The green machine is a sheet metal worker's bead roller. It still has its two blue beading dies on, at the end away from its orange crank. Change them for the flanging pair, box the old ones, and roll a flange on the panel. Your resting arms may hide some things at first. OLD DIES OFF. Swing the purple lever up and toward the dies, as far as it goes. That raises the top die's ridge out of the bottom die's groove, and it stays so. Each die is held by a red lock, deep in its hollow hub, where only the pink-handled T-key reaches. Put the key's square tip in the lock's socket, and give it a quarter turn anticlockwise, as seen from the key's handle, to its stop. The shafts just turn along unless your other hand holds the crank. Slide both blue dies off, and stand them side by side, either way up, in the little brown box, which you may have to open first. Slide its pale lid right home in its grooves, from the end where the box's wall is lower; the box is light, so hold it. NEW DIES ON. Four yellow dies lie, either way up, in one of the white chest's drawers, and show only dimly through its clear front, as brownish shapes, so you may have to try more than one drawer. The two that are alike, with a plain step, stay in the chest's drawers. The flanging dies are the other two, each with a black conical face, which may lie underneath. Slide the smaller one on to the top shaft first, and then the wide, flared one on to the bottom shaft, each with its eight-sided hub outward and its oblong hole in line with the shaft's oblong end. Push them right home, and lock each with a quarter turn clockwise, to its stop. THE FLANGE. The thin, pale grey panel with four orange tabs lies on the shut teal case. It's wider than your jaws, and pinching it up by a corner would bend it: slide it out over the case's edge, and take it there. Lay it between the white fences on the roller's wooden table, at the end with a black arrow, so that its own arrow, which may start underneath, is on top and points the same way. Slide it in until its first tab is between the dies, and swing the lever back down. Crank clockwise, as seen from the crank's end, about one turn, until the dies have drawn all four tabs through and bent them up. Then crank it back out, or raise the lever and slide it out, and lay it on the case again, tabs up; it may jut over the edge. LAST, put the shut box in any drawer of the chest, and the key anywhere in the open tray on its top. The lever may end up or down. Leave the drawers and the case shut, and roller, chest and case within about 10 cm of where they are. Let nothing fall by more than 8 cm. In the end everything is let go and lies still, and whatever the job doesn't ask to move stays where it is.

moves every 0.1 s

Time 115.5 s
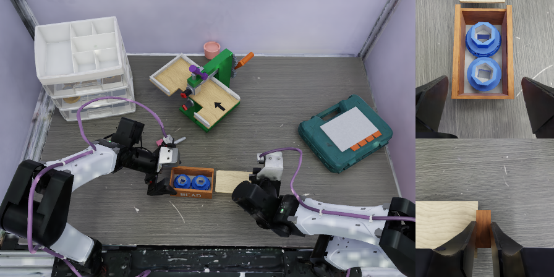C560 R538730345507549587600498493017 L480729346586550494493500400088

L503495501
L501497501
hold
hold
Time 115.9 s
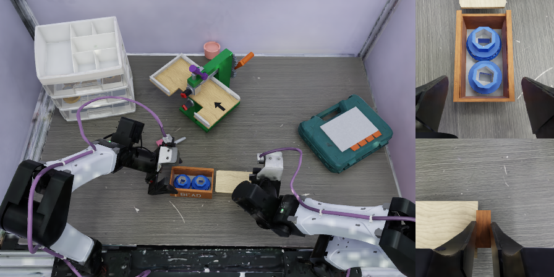C560 R538730345507549587600498493017 L481728346587548494492501400088

hold
L500504501
L500509501
L501514501
L501518499
L500516499
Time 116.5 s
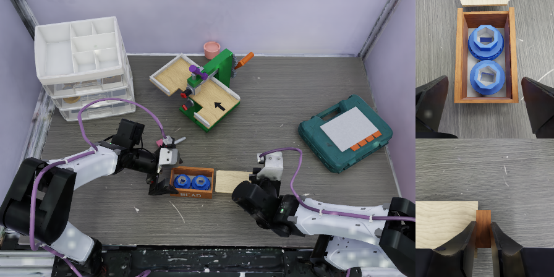C560 R538730345507549587600498493017 L481731347588548495492503400088

L501514499
L501513500
L501515499
L501514498497500502500
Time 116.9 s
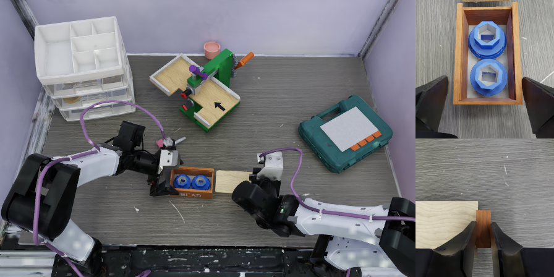C560 R538730345507549587600498493017 L481733347588548495493503400088

L500510498497500502500
L500507498
L501505498
L501505498
R499500500 L501505498
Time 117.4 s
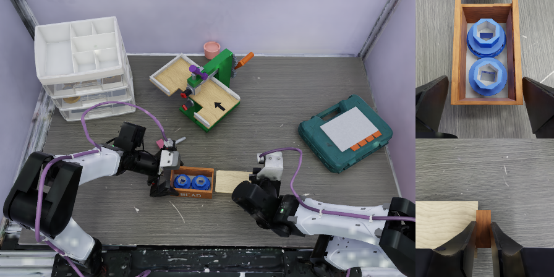C560 R538730345507549587600498493017 L481734347588548494493502400088

R498499500 L500505498
R496499500 L500503499499499501476
R495498500 L500502500500499501476
R497499500 L500501500500499501483
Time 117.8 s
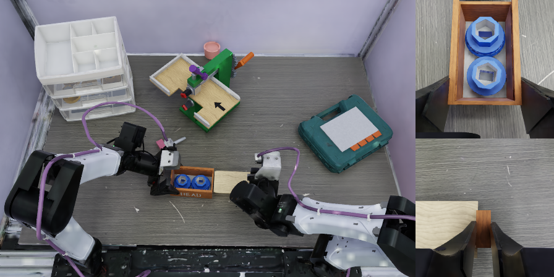C560 R537730345506549587600498494017 L481735347587548494493500400076

L500501500501500501489
L499501500501500501489
L499501500501500501489
hold
hold
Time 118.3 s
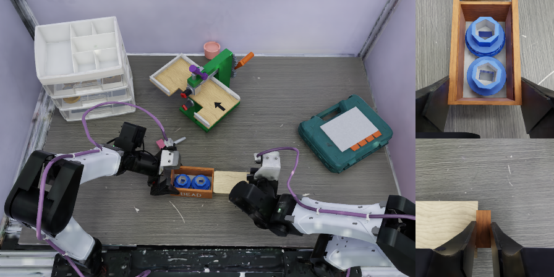C560 R537730345506549587600498494017 L481735347587548494493500400076

hold
hold
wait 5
R498499501
R495499502
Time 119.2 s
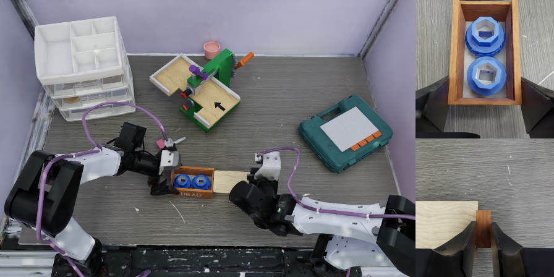C560 R537729345507549587600498493017 L481735347587548494493500400076

R494500502
R493501501
R492501501
R493500501
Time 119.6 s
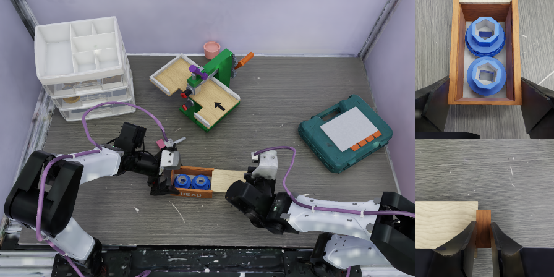C560 R535729345508549587600497493017 L481735347587549495493501400076

R494500500
R495500500
R495501500
R495501500
R495500500
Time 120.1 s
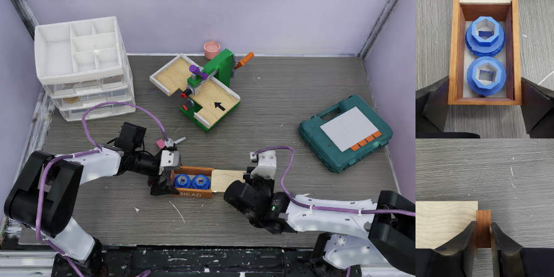C560 R535729345508549587600496493017 L481735347587549495494501400076

R496500500
R495500500
R496500500
R496500500
R496500500
R496500500
R496500500
R496500500
R489500501
R481500501
R470501502
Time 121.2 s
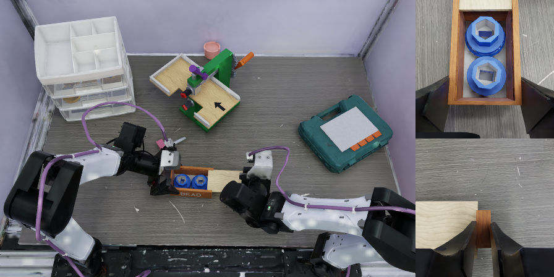C560 R531730346507549587600497494017 L481735347587549495494501400076

R468501502
R469501502
R471501502
R481500501
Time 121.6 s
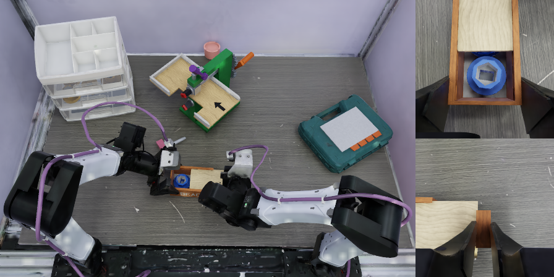C560 R518730347505549587600499495017 L481735347587549495494501400076

R483500501
R486500500500502499490
R485500500
R488500500500502498490
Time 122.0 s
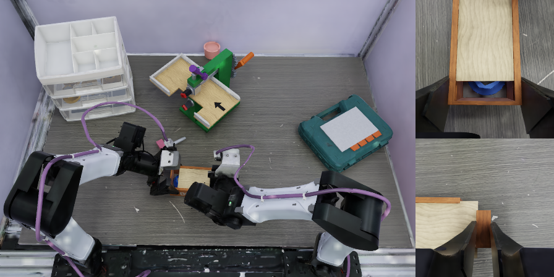C560 R511730347505549587600501494017 L481735347587549495494501400076

R492500500500502497490
R495501499500502497490
R499500500500502497490
R501501499500502497490
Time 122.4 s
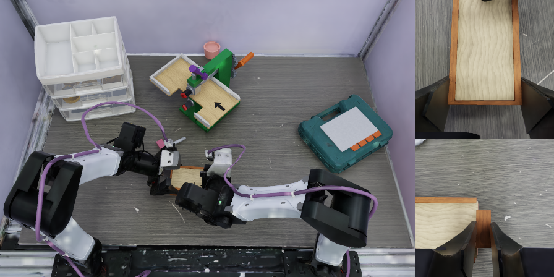C560 R506730347505549587600501494017 L481735347587549495494501400076

R502501499500502497490
R499501500500501497490
R496500500
R496500500
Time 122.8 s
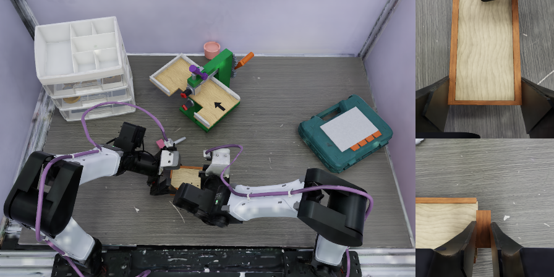C560 R506730347507549587600498493017 L481735347587549495494501400076

R496500500
R497500500
R497500500
R497500500
R497500500
R497500500
R497500500
R497500500
R497500500
R497500500
R497500500
R497500500
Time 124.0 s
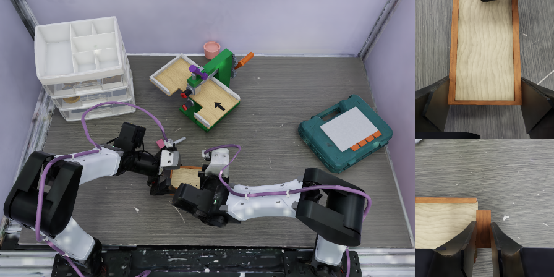C560 R506730347508548587600497493017 L481735347587549495494501400076

R497500500500500501514
R497500500500500501505
R497501500
R501501499500500500495
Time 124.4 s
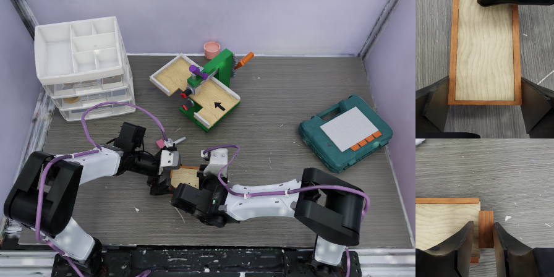C560 R505730347508548587600497493023 L481735347587549495494501400076

hold
hold
hold
R500501499499500501509
R499501499499500501509
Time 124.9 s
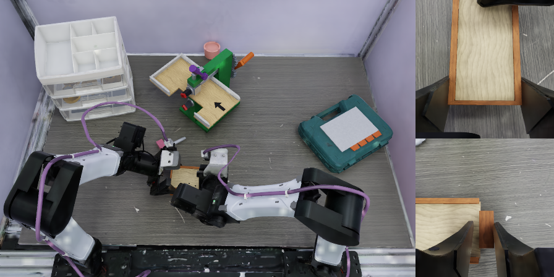C560 R505730348507548587600499492028 L481735347587549495494501400076

R500501499499500501507
R503501499
R503501499
R503501499
R503488499
R504476499
R504464499 L501500500500500499514
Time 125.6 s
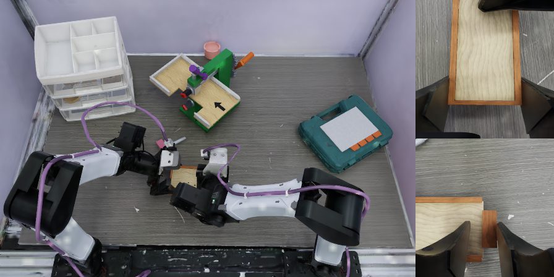C560 R504729347507550586600499493032 L481735347587549495494501400076

R504452500
R507459501 L501500500500500499511
R514476500501501494500 L502495502
R519493499501501491500 L503493503
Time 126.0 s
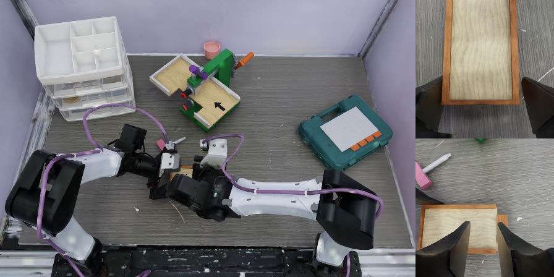C560 R501718347502550587600507493032 L481737346586551494493500400088

R519499499500501490500 L503493503
R517498500501501491500 L503493503
R517498501501501491500 L502479502
R515497502501501493500 L502464501
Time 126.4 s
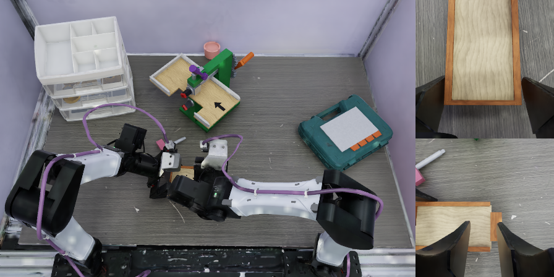C560 R502719347504551586600503494032 L481736346586550495493501400088

R512496502502501494500 L502463501
R510495503502501496500 L495461507500494497500
R507495503502501497500 L486468509499489497500
R505496503 L477479512498482496500
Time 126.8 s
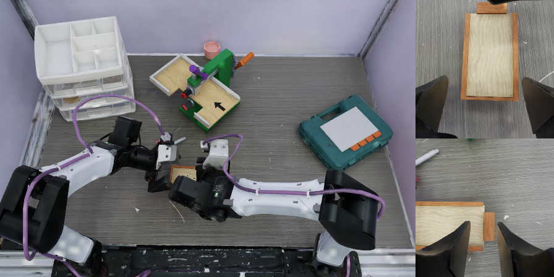C560 R504718346506550586600499494032 L480725349588548501498506400088

R502498502 L470486518500477495500
L468496519500475495500
L468498524502474495500
L468496530505473495460
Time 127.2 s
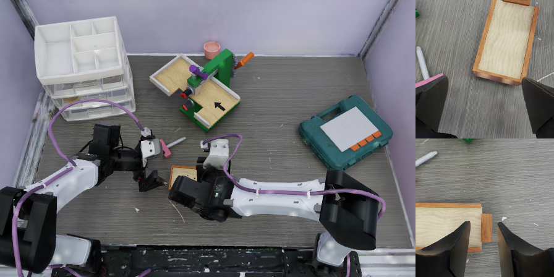C560 R505718347507549587600498493032 L470724352588544521521504402082

L467494532507472496460
L467493534508472496470
L466491535508471496500
L465491536508470495500
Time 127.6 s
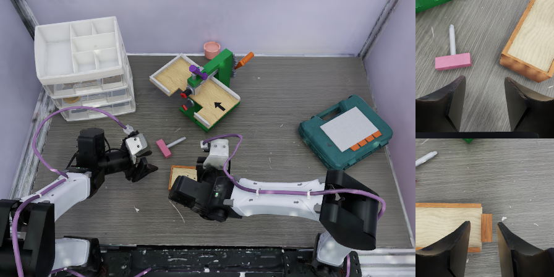C560 R505718347507549587600498493032 L461725359581539544545506411047

L463491535508470495500
L463490535509470495500
L462488536510469495500
L461488536510469495500
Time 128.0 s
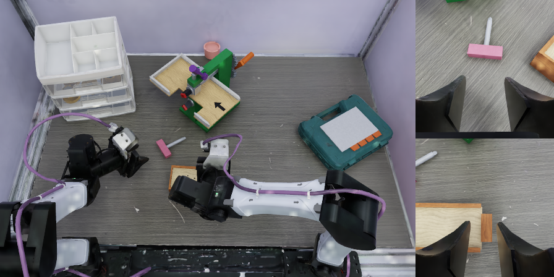C560 R505718347507549587600498493032 L452724366569533565566508426047

L459489536509469495500
L457490535509468495500
L457489534509468495500
L456488533510467495500
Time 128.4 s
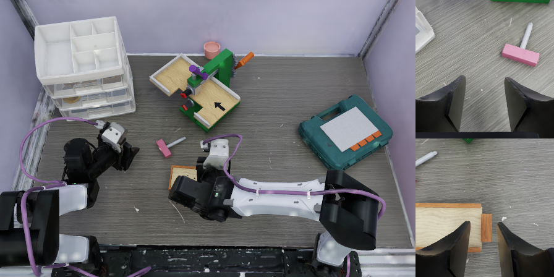C560 R505718347507549587600498493032 L443725373551528581583507445047

L455487533510467495500
L453486532511466495500
L452485531511466495500
L452485530511466495500
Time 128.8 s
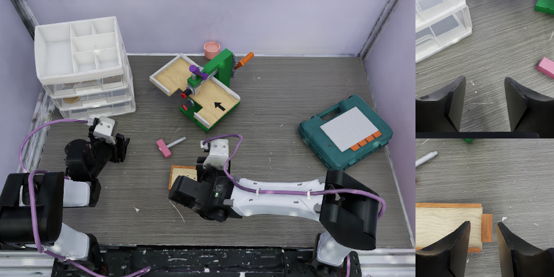C560 R505718347507549587600498493032 L434726380529523593595506469047

L451484530512466494500
L451481531512466494500
L452477533514466495500
L456473535514470496500
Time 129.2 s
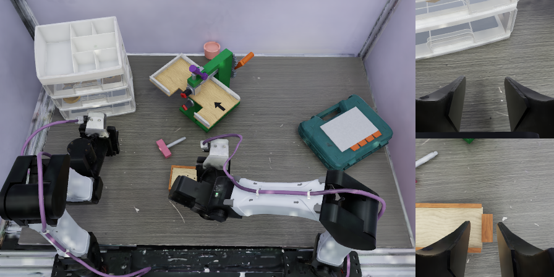C560 R505718347507549587600498493032 L423727387503520598600503496047

L462475534513474496500
L468479529511479497500
L475481526510485498500
L481483522508489499500
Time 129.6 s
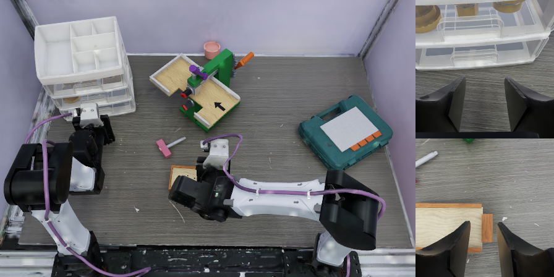C560 R505718347507549587600498493032 L417725394489515598599501511047

L485484520507492499500
L488484518507494499500
L489487517505494499500
L489490516504495499500
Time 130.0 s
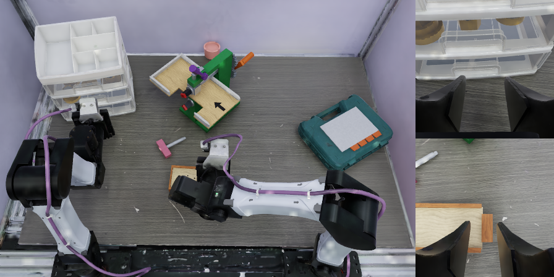C560 R505718347507549587600498493032 L416723398487512598599500513047

L488490516504494500500
L488493513503495500500
L488495509502495500500
L489495507502495500500
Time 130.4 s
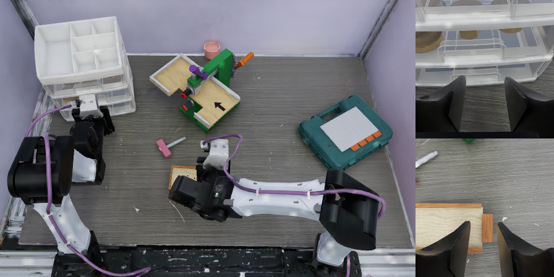C560 R505718347507549587600498493032 L416723400487511599599500513047

L488494506502494500500
L488494506503494500500
L488494506503495500500
L490494505502495500500
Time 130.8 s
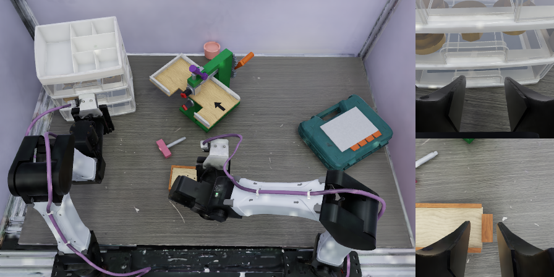C560 R505718347507549587600498493032 L414723401485511598599500515047

L492494503502496500500
L496495502502498499500
L499497500
L500497500
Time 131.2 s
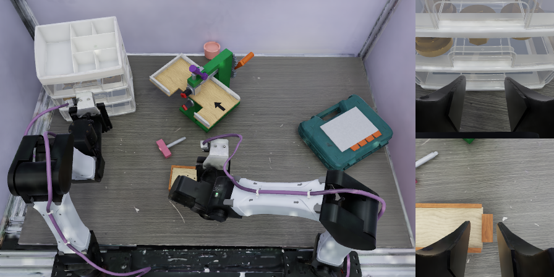C560 R505718347507549587600498493032 L413722402482510598598500518047

L501498500
L501498500
L501498500
L501498500
L500498500
L500498500
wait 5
L498500505
L497500510501500501500
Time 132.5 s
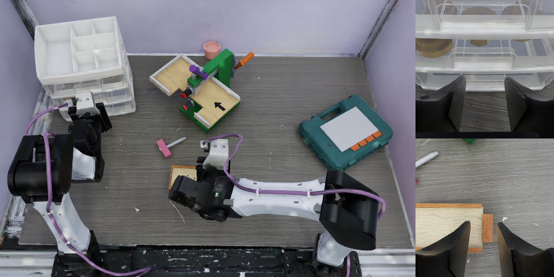C560 R505718347507549587600498493032 L412721402482509598598499518047

L496500514
L497503513
L499506510
L499506509
